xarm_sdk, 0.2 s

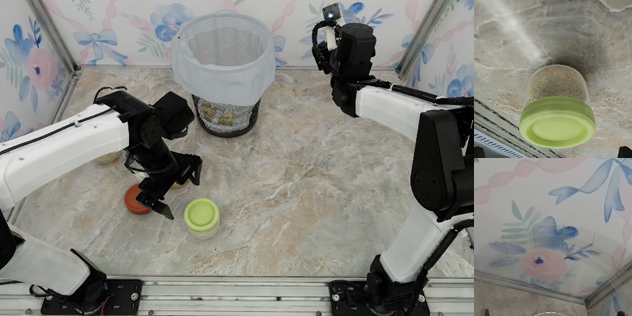R 550 -260 261, 97 -20 -14, -11 -87 49, 84. L 180 117 120, -15 -26 -95, 87 -50 0, 93. Camera -121 -1 714, 56 0 -83, 1 -100 0
right.set_servo_cartesian([549.8, -260.5, 261.1, 105.8, -59.5, 64.8])
right.set_gripper_position(762)
left.set_servo_cartesian([180.5, 117.4, 119.9, 179.9, 17.3, 59.9])
left.set_gripper_position(846)

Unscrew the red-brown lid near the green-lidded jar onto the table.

right.set_servo_cartesian([573.1, -292.0, 203.6, 106.9, -80.9, 65.0])
right.set_gripper_position(616)
left.set_servo_cartesian([183.6, 113.8, 121.0, 180.6, 17.8, 60.3])
left.set_gripper_position(850)
